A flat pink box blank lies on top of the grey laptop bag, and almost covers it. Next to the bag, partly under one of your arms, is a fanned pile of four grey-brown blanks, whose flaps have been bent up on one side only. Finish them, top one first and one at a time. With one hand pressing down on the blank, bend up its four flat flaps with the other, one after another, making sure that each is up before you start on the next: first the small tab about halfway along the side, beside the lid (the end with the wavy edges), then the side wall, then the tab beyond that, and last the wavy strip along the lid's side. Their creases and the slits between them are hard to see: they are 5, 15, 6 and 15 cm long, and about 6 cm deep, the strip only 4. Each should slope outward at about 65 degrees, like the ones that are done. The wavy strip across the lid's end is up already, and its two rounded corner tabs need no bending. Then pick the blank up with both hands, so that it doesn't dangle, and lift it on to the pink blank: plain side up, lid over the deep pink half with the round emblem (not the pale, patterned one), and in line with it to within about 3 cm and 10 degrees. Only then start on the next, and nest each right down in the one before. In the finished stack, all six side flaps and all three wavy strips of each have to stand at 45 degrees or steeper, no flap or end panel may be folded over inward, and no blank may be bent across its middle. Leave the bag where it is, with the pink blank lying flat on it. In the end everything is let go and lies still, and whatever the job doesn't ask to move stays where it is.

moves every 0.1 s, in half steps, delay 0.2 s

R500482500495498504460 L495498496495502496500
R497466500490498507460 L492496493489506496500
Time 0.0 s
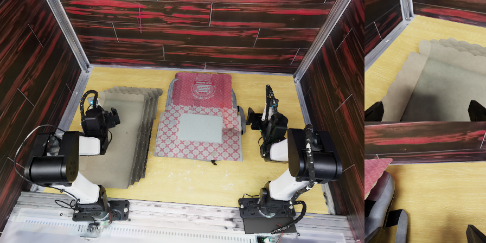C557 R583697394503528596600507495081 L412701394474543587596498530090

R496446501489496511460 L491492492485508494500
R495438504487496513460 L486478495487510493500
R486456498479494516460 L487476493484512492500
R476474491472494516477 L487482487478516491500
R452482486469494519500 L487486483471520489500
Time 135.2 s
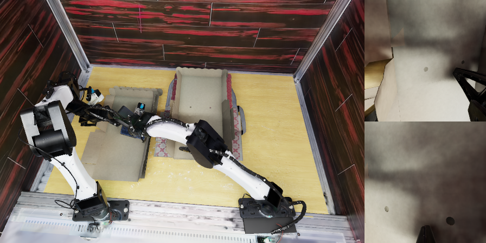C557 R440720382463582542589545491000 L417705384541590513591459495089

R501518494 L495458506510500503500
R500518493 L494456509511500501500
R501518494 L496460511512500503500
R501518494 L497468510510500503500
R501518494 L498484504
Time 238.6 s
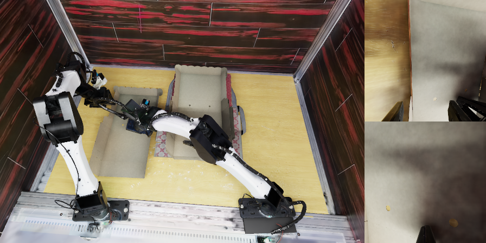C557 R445721386460584537589546492000 L415703402537591519593462498041

R496454501503498508500 L482494441510502503500
R496456501502498506500 L487504440512502503500
R496456501502498506500 L489510433511502501500
R496456501502498506500 L488512441512500503500
R496456501502498506500 L490512457514502505500
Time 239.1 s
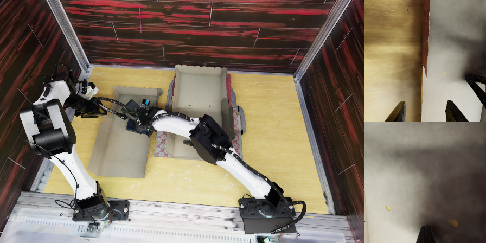C557 R445721386460584537588546493000 L412704388537591520593463499041

R497458500502498506500 L495516464512502503500
R497460502 L498512474510502503500
R498468504 L499514483508502501500
R500482503 L503514490508502501500
L504516492506502501500
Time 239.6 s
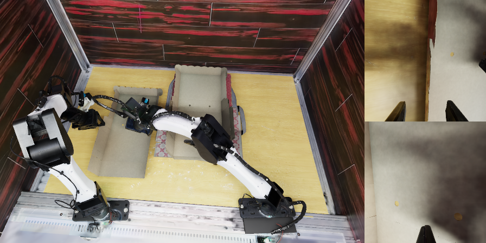C557 R444716386457582537587548494000 L411707380535591524593464499041

R501504502 L504514492506502501500
R501504502 L505512494506502501500
L506512491
L506512491
L504508495
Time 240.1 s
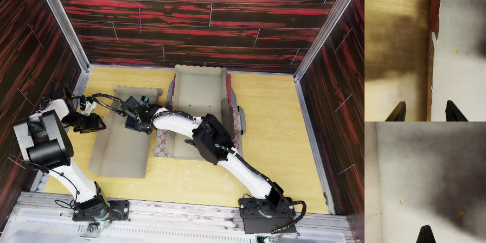C557 R444715386457582537587548494000 L412711377535590525594465498041

L503502498
hold
hold
L503500498
L502500496
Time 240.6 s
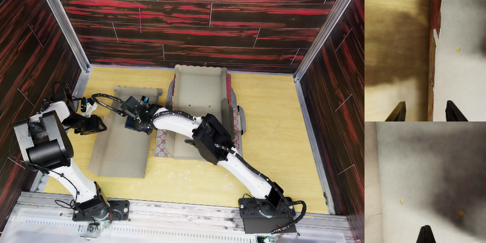C557 R444715386457582537587548494000 L412712377534590526594465498041

L503500498
hold
hold
hold
hold
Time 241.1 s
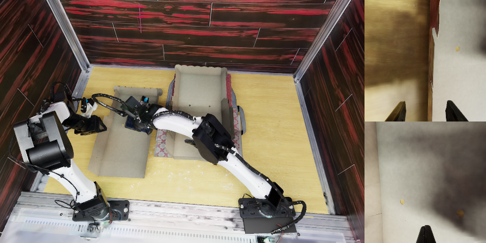C557 R444715386457582537587548494000 L412712377534590526594465497041

R503472498502502499527 L502498499500500497460
R507444492500502497527 L499496498500500497460
R510420490500502497519 L499496498500500497482
R519404478502502496500 L496498498
R531400461501504492500 L496498498
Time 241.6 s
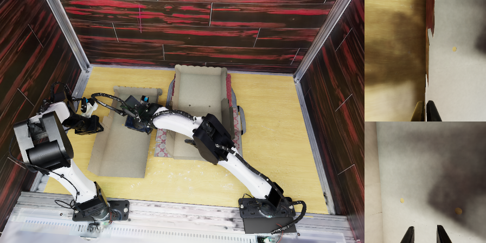C557 R444712386458583537588547494026 L413711377536590527593464496002

R545422440503504485500
R555450427503506480500
R560486424502508476500 L479498499
R559508435500508477500 L466496501
R552514450501510482500 L457496503
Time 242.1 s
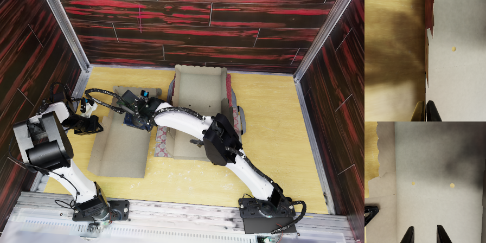C557 R450698376463584539591542495026 L412711377536589527593464496002

R544510466501508484500 L463498508
R529496483504508492500 L471508505
R517488492503506498500 L477512503494504499500
R514488495502506499500 L478512501494502499500
R510490497 L478512501
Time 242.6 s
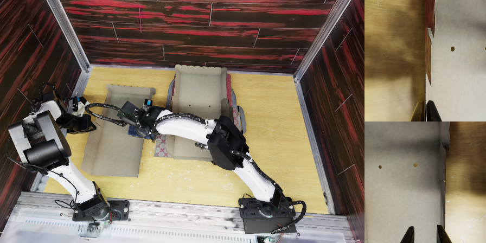C557 R456701369471587540594534494026 L404709377535589529594465497002

R509490496 L480512503
R509490496 L480512503
R509492496 L480512503
R506496495 L482512503
R505500496 L488514501
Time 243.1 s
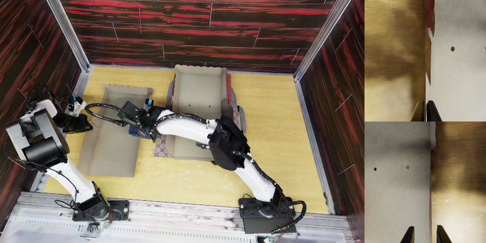C557 R457700369471587541594534492026 L401709378535589528594465496002

R503504498 L494514502
R503506498 L497514502
R502504499 L497514502
L497514502
L497512500
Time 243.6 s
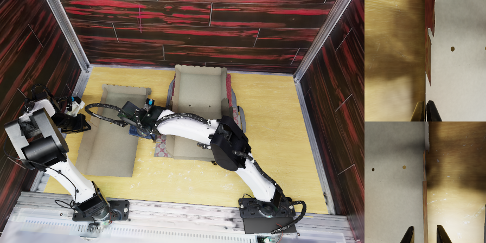C557 R458700369472587541594534492026 L400709378535589528594465496002

L499506498
hold
hold
hold
hold
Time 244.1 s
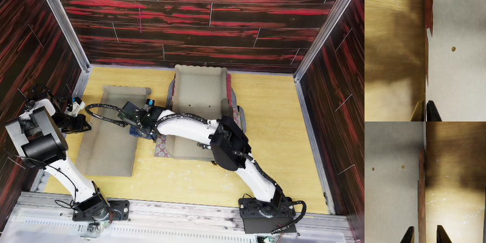C557 R458700369473587541594534492026 L399710378535590527593464496002

hold
R492506506500500493500
R487508510499498486500
R480512513499498483500
R486536511497498477500
R501558504495498471500
R507560502495498471500
R508552501495496474500
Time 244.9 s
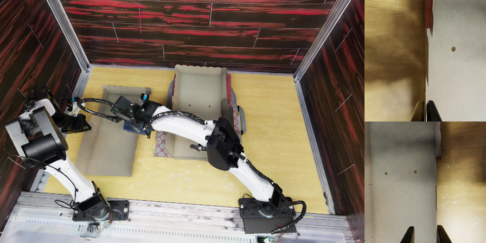C557 R453696371476587542595530492026 L399710378535590527593464496002

R505542504497496477500
R502540503496496478500
R504544502497496477500
R508562504496496478500
R515576503495498476500
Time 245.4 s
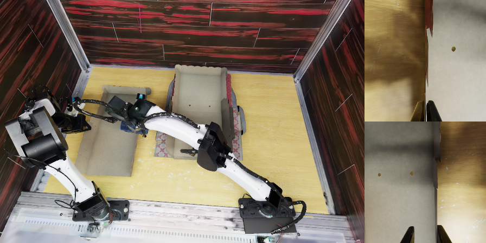C557 R450696373480588543596526492026 L399710378535590527593465496002

R518578507494498479500
R512564509496498485500
R507554512496498488500
R503550513498498491500
R501554514498498491500
